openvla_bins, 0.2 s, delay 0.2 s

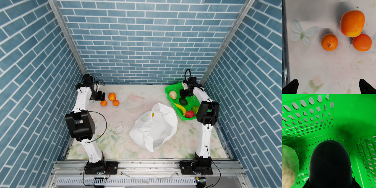R 397 4 1095, -7 21 98, 99 -5 9, 43. L -334 36 902, -3 32 95, 100 2 2, 93. Camera 889, 2 -64 -77

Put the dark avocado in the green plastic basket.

128 127 127 128 129 128 0 128 128 128 128 128 128 255
